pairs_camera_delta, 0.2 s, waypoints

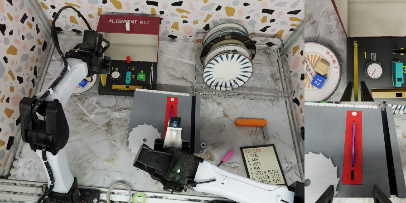R 61 133 730, 6 -27 96, 99 10 -3, 57. L -210 -146 923, 2 -7 100, 100 6 -1, 14. Camera 887, 1 -43 -90

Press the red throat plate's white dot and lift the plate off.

R: position x=+0 y=+0 z=+0 grip=+1 | L: position x=+0 y=+1 z=-9 rotation rx=-0.7 ry=-0.3 rz=+0.3 grip=+5
